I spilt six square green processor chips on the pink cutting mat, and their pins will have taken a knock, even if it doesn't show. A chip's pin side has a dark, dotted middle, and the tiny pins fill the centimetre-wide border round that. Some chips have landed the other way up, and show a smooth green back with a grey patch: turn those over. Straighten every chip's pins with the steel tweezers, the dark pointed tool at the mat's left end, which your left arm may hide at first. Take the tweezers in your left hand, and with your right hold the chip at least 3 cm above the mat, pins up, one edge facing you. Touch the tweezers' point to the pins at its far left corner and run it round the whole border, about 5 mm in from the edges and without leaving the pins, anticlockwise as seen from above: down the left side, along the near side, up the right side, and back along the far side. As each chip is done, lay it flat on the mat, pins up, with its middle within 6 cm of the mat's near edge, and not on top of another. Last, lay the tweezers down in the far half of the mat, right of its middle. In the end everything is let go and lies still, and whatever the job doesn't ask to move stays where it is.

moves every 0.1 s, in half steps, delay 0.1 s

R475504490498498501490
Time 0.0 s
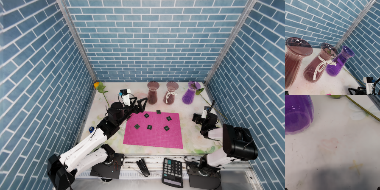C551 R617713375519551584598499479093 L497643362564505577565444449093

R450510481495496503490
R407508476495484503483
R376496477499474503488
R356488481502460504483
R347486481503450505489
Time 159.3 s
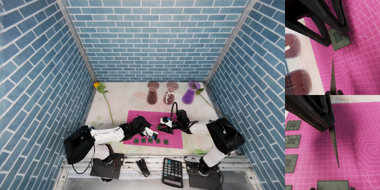C551 R530712347412546508510502599035 L513703346562562548466576445007

L497506499
L497506499
L497506499
L497506499
L497504499
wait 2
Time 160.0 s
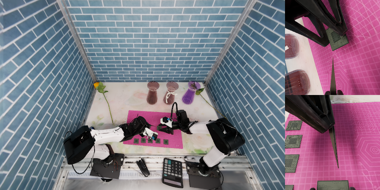C551 R530712346412546508510502599035 L513704346561563548466576444007

hold
R492500493500496500490 L502500499
R485500483498492501490 L503500496501500502494
R480500479498490501490 L504504491499502503494
R480500479498490501490 L504506489500504504494
R485500483498492501490 L500508491
R489500488498494501490 L496510493498502505494
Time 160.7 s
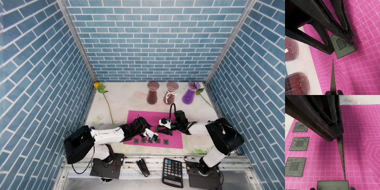C551 R527712343411546504505502600035 L514704345562563546465575445007

R495500494 L495512494497500508494
R496500497 L491514496497500508494
R502498504500500500490 L488518495496500511494
R505494511501502502490 L486520494495500512494
R505494511 L486518494495500512494
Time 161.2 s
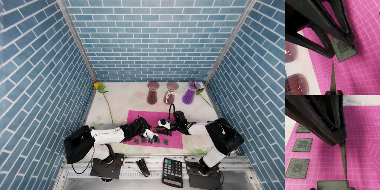C551 R526712342411546502504503600035 L514705344562564545463574444007

R505494511 L488516495496500509494
R506494512 L495512494497500508494
R510494515501504502490 L497508490498502505494
R511494517 L500508487498504505494
R512494519501506502490 L502508486498504505494
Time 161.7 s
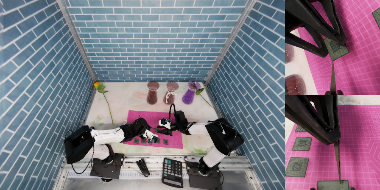C551 R527712343411546503505503600035 L514706342561566544462573444007

R512494519501506502490 L502508486498504505494
R512494519501506502490 L502508486498504505494
R503494510501502502490 L500508491500502504494
R494494501501498502490 L497508495
R486494494501494502490 L498508492500502504494
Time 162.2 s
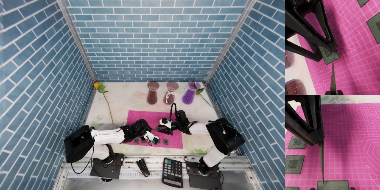C551 R528712344412546505507503600035 L515706340563566542460573445007

R485494492501494502490 L501508488500504504494
R481494489501492502490 L503506485500506504494
R483494488501492502490 L505506484500506504494
R483494488501492502490 L505506484500506504494
R482494487501492502490 L503506485500506504494
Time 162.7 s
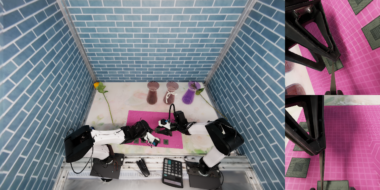C551 R526712341411546501503503600035 L517706337564566539458573447007

R485494492501494502490 L498504496500500504494
R490494498 L491504509500496504494
R493494499 L488504517500494504494
R490494498501496502490 L487504518500492504494
R489494496 L486506521500492504494
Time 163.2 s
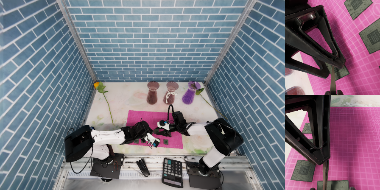C551 R524712339411547499500503600035 L517706336565566539457573447007

R488494495502496504490 L484504522500492504494
R488494495501496502490 L484504522500492504494
R488494495502494504490 L484504522500492504494
R496494504502498504490 L486506516500494504494
R504494516502504504490 L488506511500494504494
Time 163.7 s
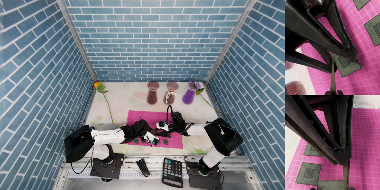C551 R522712337411546496497503600035 L515706340563566541459573445007

R509494522501506502490 L487506513500494504494
R512494523503508501490 L484508517498492505494
R514494527503508501490 L480508522498490505494
R516494528503508501490 L480508522498490505494
R517494529503508501490 L480508519498492505494
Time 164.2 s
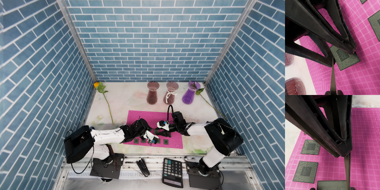C551 R524712339411546498500503600035 L514706341562566543461573444007

R516494528501510502490 L480508519498492505494
R512494523501508502490 L483506515500492504494
R508492521501506502490 L488504513500494504494
R519496529501510502490 L494488523505492497494
R532498540500516500490 L501472538510490488494
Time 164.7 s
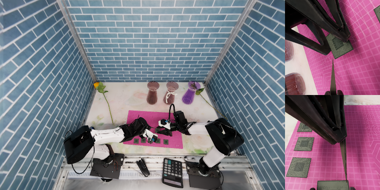C551 R527712342411546502504503600035 L513706344561566545463573443007

R523498533502512499490 L503478528507494492494
R508498516502506499490 L506488508504500496494
R496498506 L504496500
R496498506 L503496501
R499498507 L500498504
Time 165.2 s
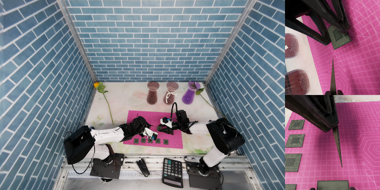C551 R529712345412546506509503600035 L513704346561563547466575444007

R500498509 L501498502
R500498509 L502496504
R500498509 L502496504
R500498509 L500496504
R500498509 L501498502
R499498507
R499496507 L503496501
R499496507
